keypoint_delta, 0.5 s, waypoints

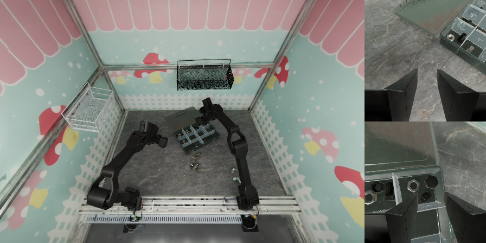R 184 804 675, -2 90 43, 92 -15 36, 32. L -160 739 483, 28 74 61, 91 -1 -41, 24. Camera 895, 0 77 64, 100 0 0

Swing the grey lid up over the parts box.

R458441425415491472498501526 L500500500504500498496500502
